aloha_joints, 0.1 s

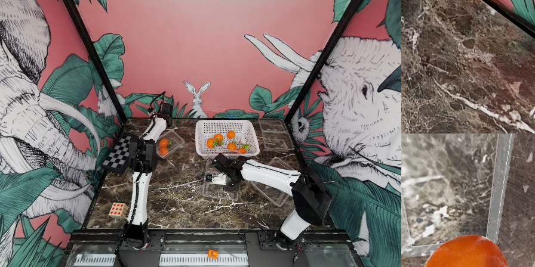R joints 47 96 64 -52 10 -37, 231 -95 69, 18 -5 -98, 98 -11 18, 44. L joints -6 142 125 -43 -33 -41, 593 317 91, 48 48 -73, 69 -72 -1, 79. Camera -122 61 882, 64 -1 -77, 0 -100 1
[-0.110, 2.475, 2.185, -0.751, -0.582, -0.720, 0.84, 0.825, 1.684, 1.114, -0.912, 0.172, -0.654, 0.47]

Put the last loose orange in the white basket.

[-0.110, 2.475, 2.185, -0.751, -0.582, -0.720, 0.85, 0.849, 1.616, 1.265, -1.140, 0.177, -0.613, 0.42]
